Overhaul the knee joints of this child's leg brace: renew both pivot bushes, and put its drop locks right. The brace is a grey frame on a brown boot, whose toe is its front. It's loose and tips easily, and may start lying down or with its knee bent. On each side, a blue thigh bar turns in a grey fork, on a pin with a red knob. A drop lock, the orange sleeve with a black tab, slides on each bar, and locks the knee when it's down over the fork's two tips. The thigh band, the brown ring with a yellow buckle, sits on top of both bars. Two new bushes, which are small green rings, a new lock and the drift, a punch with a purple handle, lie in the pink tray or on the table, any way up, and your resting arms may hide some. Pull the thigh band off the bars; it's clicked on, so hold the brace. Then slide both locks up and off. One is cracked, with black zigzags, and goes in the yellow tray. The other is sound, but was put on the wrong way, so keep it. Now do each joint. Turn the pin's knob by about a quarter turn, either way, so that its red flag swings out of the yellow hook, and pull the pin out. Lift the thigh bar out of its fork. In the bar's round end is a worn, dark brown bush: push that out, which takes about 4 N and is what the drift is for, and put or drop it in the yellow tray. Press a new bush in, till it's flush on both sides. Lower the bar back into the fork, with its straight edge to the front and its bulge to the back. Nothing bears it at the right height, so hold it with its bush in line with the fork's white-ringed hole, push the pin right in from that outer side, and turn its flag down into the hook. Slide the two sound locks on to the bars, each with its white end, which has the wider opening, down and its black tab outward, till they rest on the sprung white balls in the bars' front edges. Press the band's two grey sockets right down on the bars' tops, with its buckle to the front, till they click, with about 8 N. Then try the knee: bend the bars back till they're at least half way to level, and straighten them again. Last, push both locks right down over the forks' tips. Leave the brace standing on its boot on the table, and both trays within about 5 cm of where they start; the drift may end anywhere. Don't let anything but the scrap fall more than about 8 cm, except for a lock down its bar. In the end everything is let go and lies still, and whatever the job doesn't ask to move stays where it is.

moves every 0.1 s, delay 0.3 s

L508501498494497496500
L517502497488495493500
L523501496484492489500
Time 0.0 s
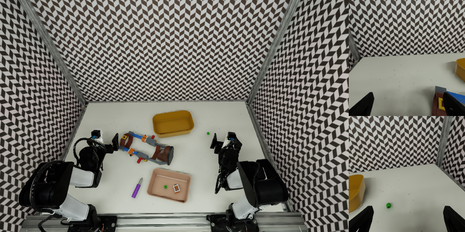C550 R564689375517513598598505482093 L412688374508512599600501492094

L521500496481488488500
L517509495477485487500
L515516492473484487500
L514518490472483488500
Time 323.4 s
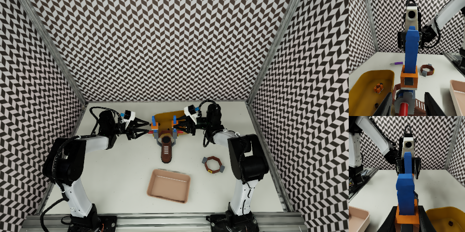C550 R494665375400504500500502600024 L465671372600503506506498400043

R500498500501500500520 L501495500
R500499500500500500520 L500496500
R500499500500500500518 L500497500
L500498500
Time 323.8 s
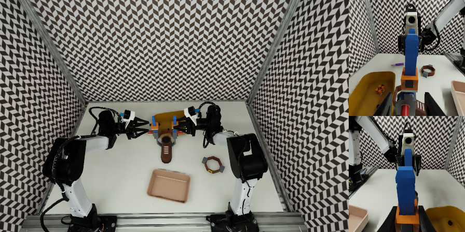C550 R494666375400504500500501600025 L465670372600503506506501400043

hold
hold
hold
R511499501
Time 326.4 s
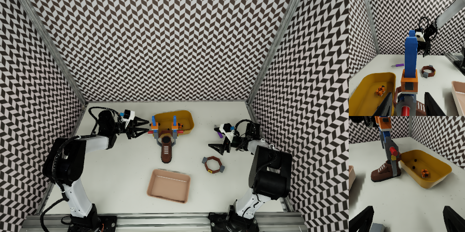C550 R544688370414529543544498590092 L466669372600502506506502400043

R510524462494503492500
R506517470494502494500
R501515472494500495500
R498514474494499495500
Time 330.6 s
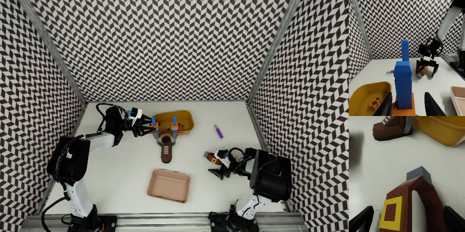C550 R545715351425548546549493587093 L475666371600502498498504400043

R501504498 L500501500501500500477
R503501502 L500500500501500500477
R503500502501500499460
R503500502501500499460
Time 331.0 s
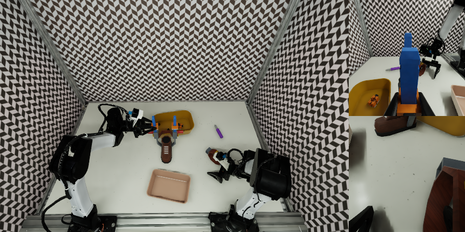C550 R544719348426551543550501587093 L475669372600502499499502400024

R502501502500500499460
R502500502500500499460
R502500501500500499460
R502502499499501499470
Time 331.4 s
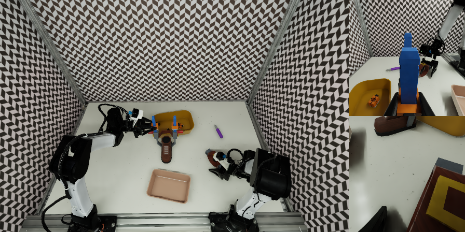C550 R545719348426551543550500587050 L475669372600502499499502400024

R501503499499501499470
R501502499499501499470
R501502499
R501502499
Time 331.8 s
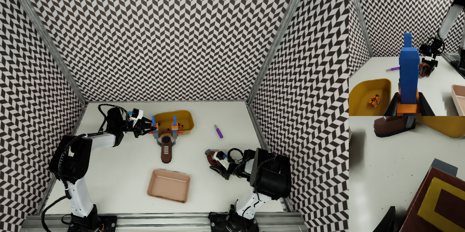C550 R545719349425551543550500587031 L475669372600502499499503400024

R500492499
R499482498499500499490
R490470498499498499490
R481459501502496500490
R474452506506494501490
R472450508507494502490
R473452509507495502490
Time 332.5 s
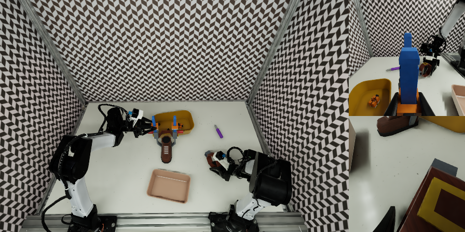C550 R543716346426555539550505587031 L475669372600502499499503400024

R473451510507495502490
R472449511507496503490
R472447511507496503490
R480457511508497503490
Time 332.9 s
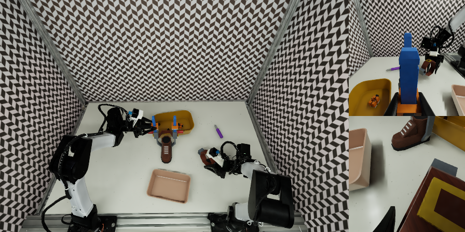C550 R534706344424556533543505590031 L475669372600502499499503400024

R480455511508497503490
R477452511508497503490
R471444511510495504490
R478450512511497504490
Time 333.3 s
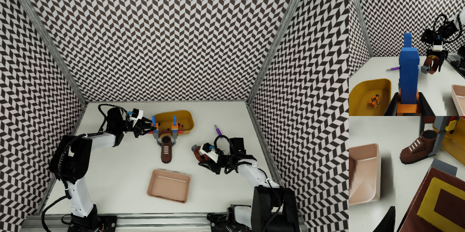C550 R526697344423557529539506592031 L475669372600502499499503400024

R479450512510497504490
R477449511509497504490
R470441512511495505490
R477448511511496505490
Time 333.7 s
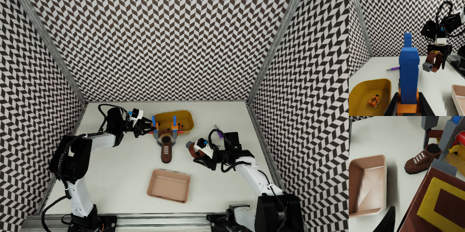C550 R519689344422557526536506593031 L475669372600502499499503400024

R478449511511496505490
R476447511510496505490
R470440511511494505490
R476448511510495506490
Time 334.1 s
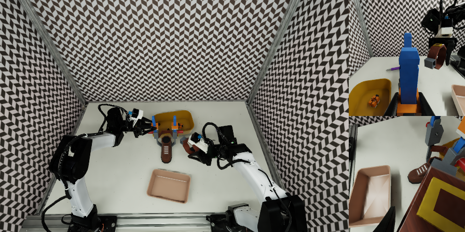C550 R513680345422558523533506594031 L475669372600502499499503400024

R477450511509496506490
R476450511509495506490
R469442512510493506490
R476447510511495506490
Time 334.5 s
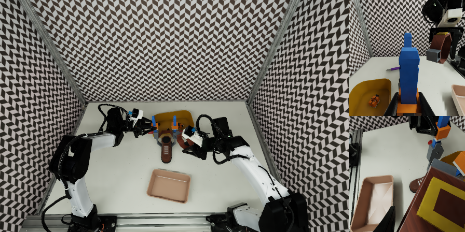C550 R506670347421558521529505596031 L475669372600502499499503400024

R477448511510495506490
R476448511509494506490
R470441515509493507490
R477450511510494507490
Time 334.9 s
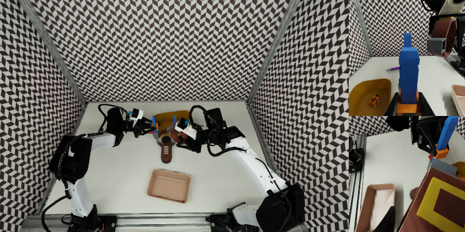C550 R499662349420558518525505597031 L475669372600502499499503400024

R478451512510493507490
R477451515509492507490
R474448519510491507490
R475450523510489508490
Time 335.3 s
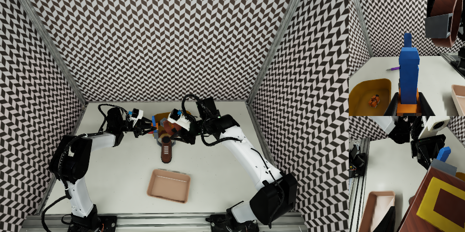C550 R493653353420558514521505598031 L475669372600502499499503400024

R479454525510488508490
R484461518509489508490
R489470517509489508490
R493475515508488509490
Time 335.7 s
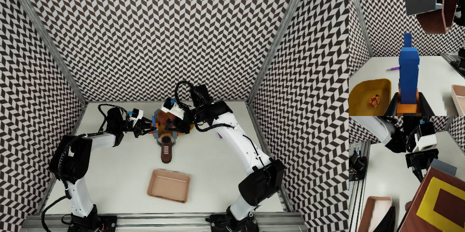C550 R487647359420559512518505598031 L475669372600502499499503400024

R494473518509489510490
R496477516509490510490
R497480510509491510490
R497478507510491510490
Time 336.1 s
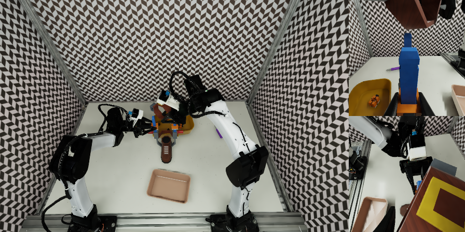C550 R483645368420560506511505599031 L475669372600502499499503400024

R497477507511492511490
R496473506511493511490
R496475504511494511490
R495476503510494511490
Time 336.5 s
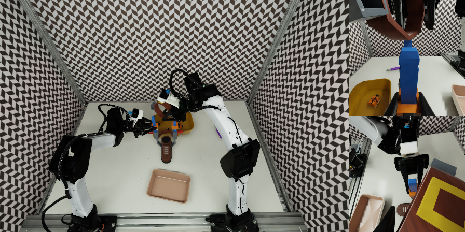C550 R483648372420560502507507599031 L475669372600502499499503400024

R495478503510495511490
R495481504510495511490
R495481505510495511490
R495474505512495512490
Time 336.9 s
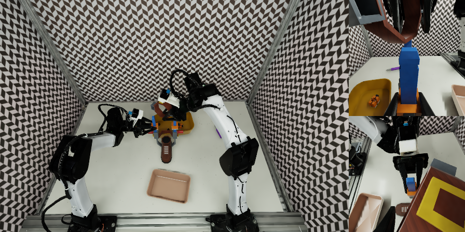C550 R483649373420560501506506600031 L475669372600502499499503400024

R495470505513496512490
R495470504512496512490
R495469504512496512490
R495466504513496512490
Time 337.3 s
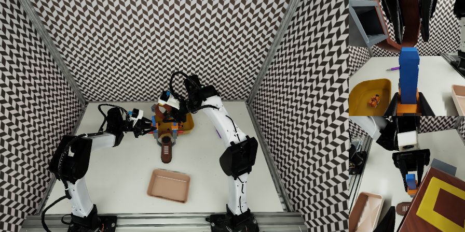C550 R483652373421561499505508599031 L475669372600502499499503400024

R495466503513496512490
R496468502512496511490
R496471500510496509490
R497478499507497506490
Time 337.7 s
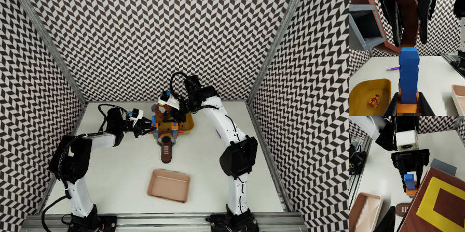C550 R483652374420559500505507600031 L475669372600502499499503400024

R498487500504498504490
R499494501503500502490
R500498501
hold
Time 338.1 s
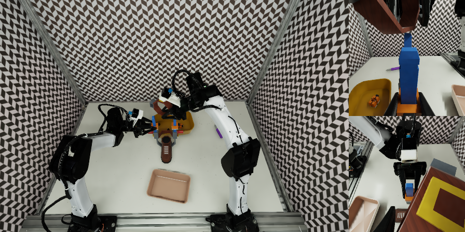C550 R482645374415553501501500600031 L475669372600502499499503400024

R501503500
R501507501497501498490
R501507501497501498490
R501507501497501498490
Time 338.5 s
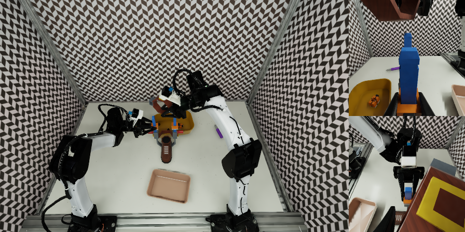C550 R482643374414550503501496600031 L475669372600502499499503400024

R500506501497501498490
R501506501497501498490
R500506501
R500505502
R500505502
R500504503
R499503503
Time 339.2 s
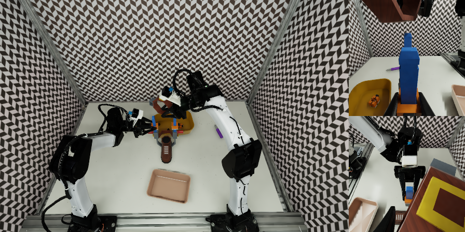C550 R482643373414551502501498600031 L475669372600502499499503400024

R499503503
hold
hold
hold
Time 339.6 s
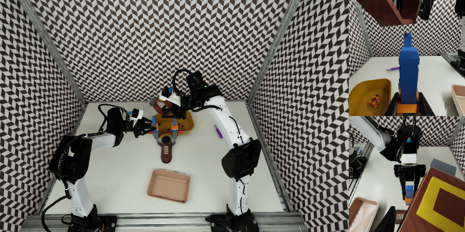C550 R482644374415552502502499600031 L475669372600502499499503400024

hold
R502502493496499499490
R504507487492499497490
R503495492496499499490
R501482499502499501490
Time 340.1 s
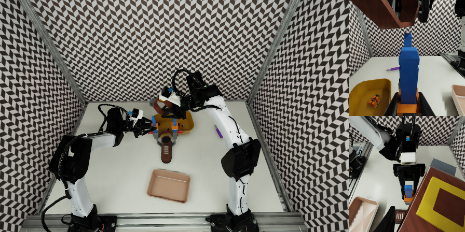C550 R482645374415552502502499600031 L475669372600502499499503400024

R502474499508499503490
R506475494509500504490
R515484480506499503490
R523483468507499503490
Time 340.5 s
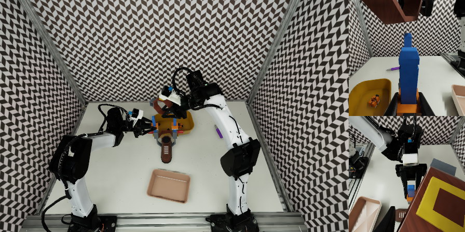C550 R482642373415553502502500600031 L475669372600502499499503400024

R521479469509499504490
R522481467511498504490
R522489467511498505490
R523498469508498504490
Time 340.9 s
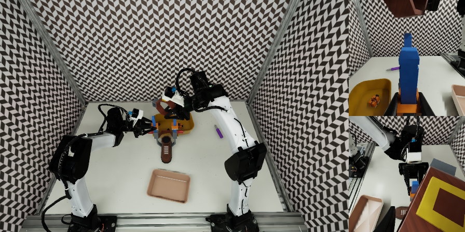C550 R486641370415553502503500600031 L475669372600502499499503400024

R524505472509497504490
R524508475510496505490
R522512477510496505490
R521516481509497505490
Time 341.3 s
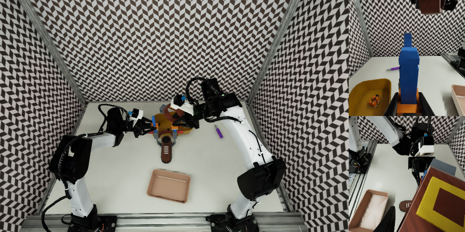C550 R494640360415553507505495600031 L475669372600502499499503400024

R520520485510497504490
R521524487509497504490
R513515491508496504490
R512516495508496504490
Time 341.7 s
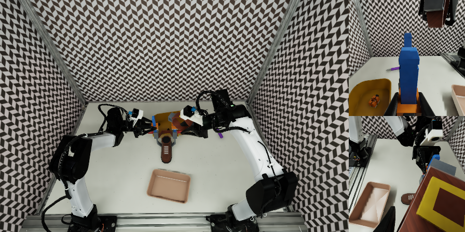C550 R504647354415552510506490599031 L475669372600502499499503400024

R512519497508497504490
R518529497506498504490
R513522496506498504490
R512520499506498504490
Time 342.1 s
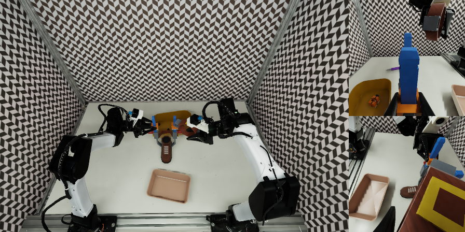C550 R510656353416552512506487599031 L475669372600502499499503400024

R511522501506498504490
R515530503505498504490
R512526502504498504490
R511529504502498503490
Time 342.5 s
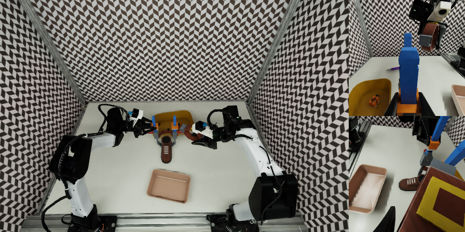C550 R515665353416553515508486599031 L475669372600502499499503400024

R511530505502498504490
R514535507501499504490
R511529504501499504490
R510528504501499504490
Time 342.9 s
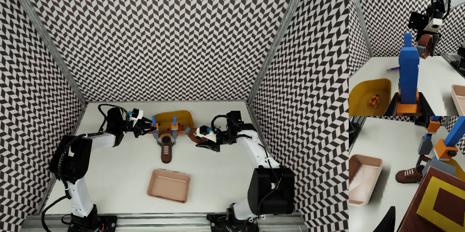C550 R521675356417553517510483598031 L475669372600502499499503400024

R510528505501499504490
R513535507499499504490
R510528503498499505490
R509527504498500505490
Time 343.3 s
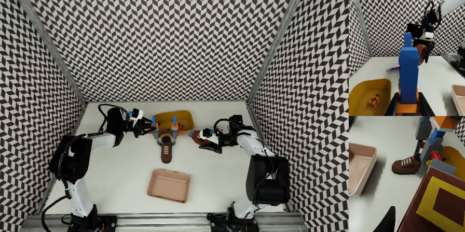C550 R526686360418553518512484598031 L475669372600502499499503400024

R510526505499500505490
R512531508497501505490
R513534510497502506490
R512532514499502505490
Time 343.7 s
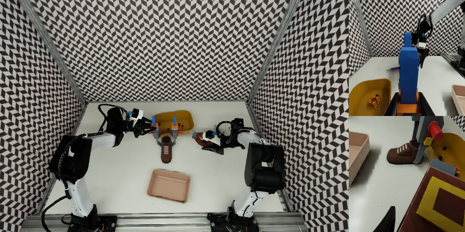C550 R531696364418554518513487598031 L475669372600502499499503400024

R507519511501501505490
R502516505501500505490
R499516500500500505490
R497517496498500506490
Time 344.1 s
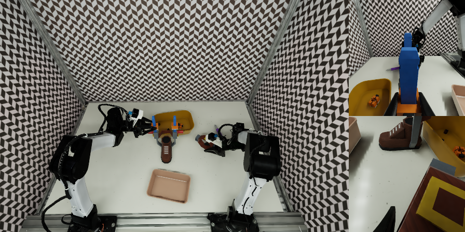C550 R536709368418555518517493598031 L475669372600502499499503400024

R496518492497500506490
R496514489496500506490
R495510487495500507490
R495506487495499506490
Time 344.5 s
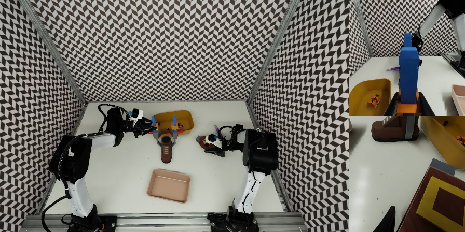C550 R537716370418555519517492598031 L475669372600502499499503400024

R495502488496499506490
R495501489497499506490
R495501489496500506490
R495500489496500505490
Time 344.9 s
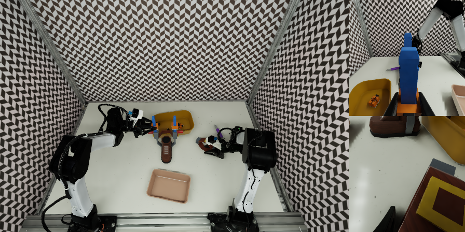C550 R537719370418554518517494598031 L475669372600502499499503400024

R495501489496500505490
R496501490496500505540
R497501492497500504540
R498501494497500502540
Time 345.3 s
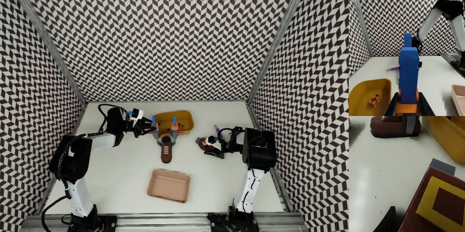C550 R537719370417553518517493598031 L475669372600502499499503400024

R499499496499500501513
R500498499500500500508
hold
hold
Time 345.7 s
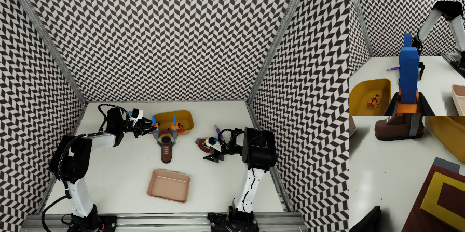C550 R536719367415551516517497598075 L475669372600502499499503400024

R500498501
hold
R503498511501504499500
R505499520501507499500
R506494520501511499500
R506489516501514499500
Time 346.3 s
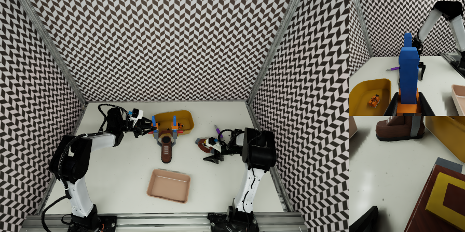C550 R536719367415550516517498598080 L475669372600502499499503400024

R506485511500515499500
R507481513502516499500
R508481516503516498500
R509483514502516497500
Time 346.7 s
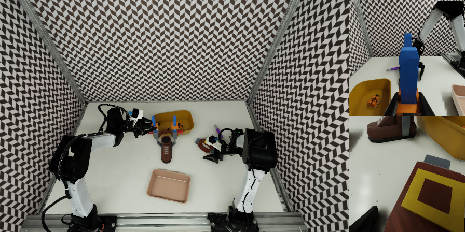C550 R537719368416550522526501596080 L475669372600502499499503400024

R508484514501516497500
R508484514502516496500
R508485514502517496500
R509485513502517496500
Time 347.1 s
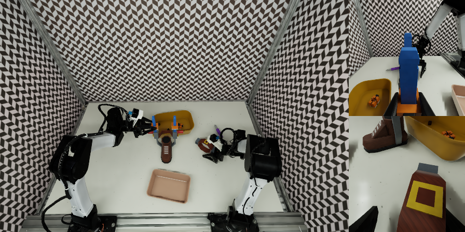C550 R538714368419550532539504592080 L475669372600502499499503400025

R509484514502518495500
R509484515502518495500
R507486513503514495500
R504488511505509496500
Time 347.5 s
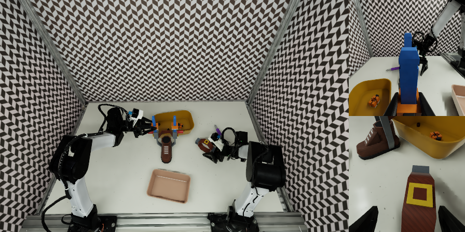C550 R539711368425551541551506586080 L475669372600502499499503400025

R501490508506505496500
R500490506506503496500
R499489506507502495500
R500490508507502495500
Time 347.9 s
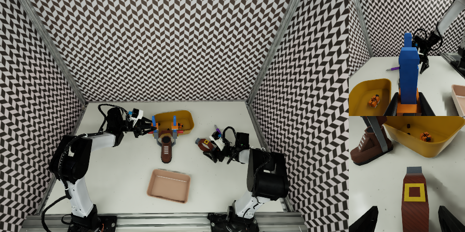C550 R540708368430553548560507580080 L475669372600502499499503400025

R501493509506502495500
R502494510506502496500
R502495510506502496500
R502495510505502496500
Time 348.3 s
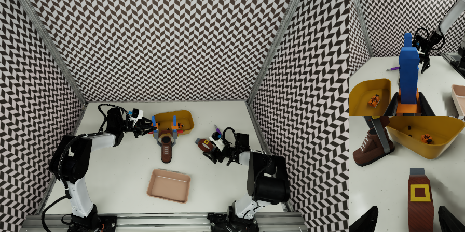C550 R540707367430552549560506580080 L475669372600502499499503400025

R502494510506502496500
R502494509505502496500
R501495508504502497500
R501497505503501498500
R501499503
